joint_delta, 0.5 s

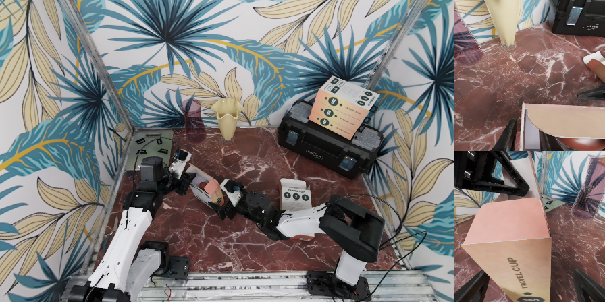R joints 61 104 41 52 1 -1, 235 124 134, 48 85 -23, 87 -50 -3, 89. L joints 1 47 36 -24 28 14, 276 231 195, 72 -45 -53, -49 -87 7, 23. Camera -135 55 883, 61 6 -79, 10 -100 0

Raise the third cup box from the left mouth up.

R499685536770511488501 L492492520513488512501
